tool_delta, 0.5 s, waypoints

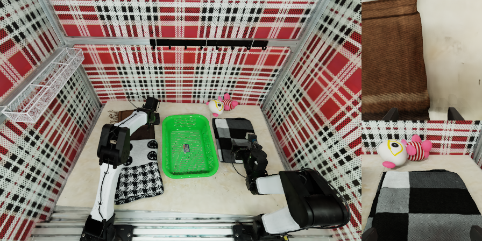R 326 693 445, 8 25 97, 100 -3 -7, 87. L -168 771 655, -6 83 56, 100 1 8, 47. Camera 807, 1 76 65, 100 -1 0

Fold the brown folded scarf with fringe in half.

L489504527499503500499
